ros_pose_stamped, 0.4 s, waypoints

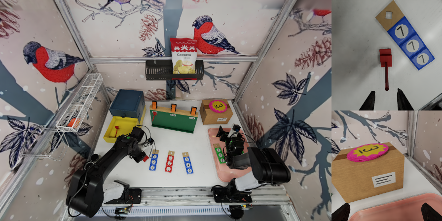R 362 -353 127, 97 -20 -15, -22 -97 -10, 96. L 197 217 87, 8 -12 -99, -75 -66 2, 27. Camera -116 61 899, 64 0 -77, -1 -100 -1
right_pose: {position: {x: 0.3616, y: -0.3526, z: 0.1269}, orientation: {x: 0.750, y: -0.115, z: 0.650, w: 0.036}}
right_gripper: {position: 0.0956}
left_pose: {position: {x: 0.1968, y: 0.2174, z: 0.0866}, orientation: {x: 0.908, y: -0.413, z: 0.063, w: 0.038}}
left_gripper: {position: 0.0271}

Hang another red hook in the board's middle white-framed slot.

right_pose: {position: {x: 0.3616, y: -0.3525, z: 0.1271}, orientation: {x: 0.750, y: -0.115, z: 0.651, w: 0.036}}
left_pose: {position: {x: 0.2022, y: 0.2134, z: 0.0879}, orientation: {x: 0.903, y: -0.419, z: 0.087, w: 0.039}}
left_gripper: {position: 0.0261}
